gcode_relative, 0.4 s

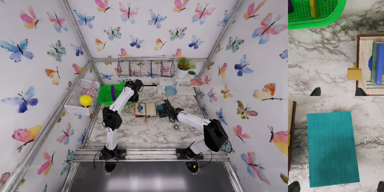R 327 -147 104, 57 1 -82, 7 -100 4, 92. L 385 167 211, 25 21 -94, 3 -98 -21, 43. Camera -124 59 888, 64 0 -77, 0 -100 0

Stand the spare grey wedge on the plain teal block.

T1 G91 G1 X0.2 Y-36.4 Z-3.1 A-3.4 B7.2 C19.3 S81.7
T2 G91 G1 X0.0 Y0.0 Z0.0 A0.0 B0.0 C0.0 S43.8
